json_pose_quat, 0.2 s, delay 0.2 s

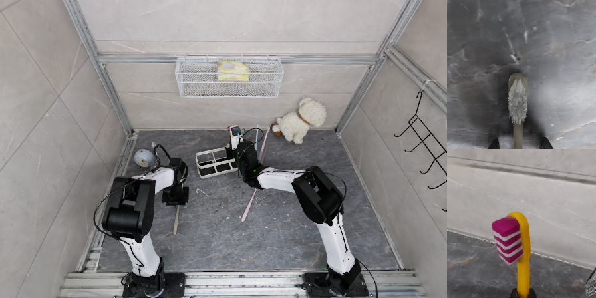R 529 35 178, 96 26 -13, 27 -96 8, 8. L 303 263 13, 3 -1 -100, 1 -100 1, 26. Camera -122 86 885, 64 -1 -77, -1 -100 1
{"right": {"position": [0.529, 0.035, 0.178], "rotation": [0.062, -0.740, -0.129, -0.658], "gripper": 0.008}, "left": {"position": [0.303, 0.263, 0.013], "rotation": [0.003, 1.000, 0.003, 0.014], "gripper": 0.026}}

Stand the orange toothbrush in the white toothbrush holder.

{"right": {"position": [0.527, 0.033, 0.146], "rotation": [0.064, -0.738, -0.127, -0.660], "gripper": 0.000}, "left": {"position": [0.297, 0.265, 0.009], "rotation": [0.001, 1.000, 0.005, 0.001]}}
